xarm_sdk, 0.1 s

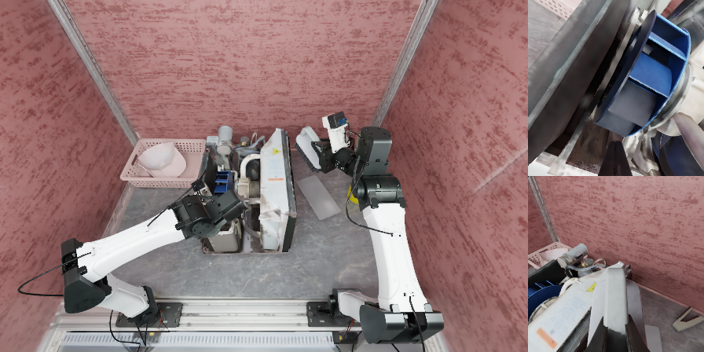R 362 -216 420, 83 49 -28, 51 -86 3, 16. L 258 78 224, 65 7 -76, 40 -87 27, 0. Camera -121 -68 885, 62 0 -79, 0 -100 0
right.set_servo_cartesian([361.6, -216.4, 419.9, 173.9, -73.8, 36.9])
right.set_gripper_position(145)
left.set_servo_cartesian([257.9, 77.7, 223.8, 160.3, -36.5, 36.9])
left.set_gripper_position(0)

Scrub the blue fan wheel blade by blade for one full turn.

right.set_servo_cartesian([363.1, -158.5, 431.4, 183.1, -71.1, 38.9])
right.set_gripper_position(0)
left.set_servo_cartesian([257.9, 78.0, 223.6, 160.3, -36.5, 36.9])
